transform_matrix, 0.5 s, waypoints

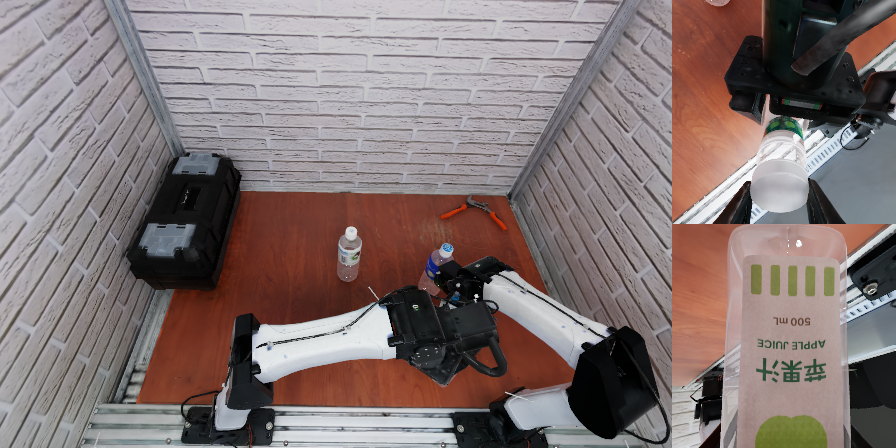R 100 -148 137, -51 39 -77, -72 -68 13, 58. L 84 -109 240, 15 -31 -94, -60 -78 16, 40. Camera -128 84 897, 63 -1 -78, 1 -100 2
right matrix: 0.470 -0.722 -0.508 0.100 -0.622 -0.679 0.389 -0.148 -0.626 0.133 -0.768 0.137; gripper: 0.058
left matrix: 0.784 -0.602 0.152 0.084 -0.541 -0.782 -0.311 -0.109 0.306 0.161 -0.938 0.240; gripper: 0.040

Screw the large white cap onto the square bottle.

right matrix: 0.464 -0.723 -0.512 0.100 -0.622 -0.677 0.394 -0.148 -0.631 0.135 -0.764 0.137; gripper: 0.049
left matrix: 0.781 -0.607 0.148 0.088 -0.544 -0.777 -0.317 -0.120 0.308 0.167 -0.937 0.213; gripper: 0.036
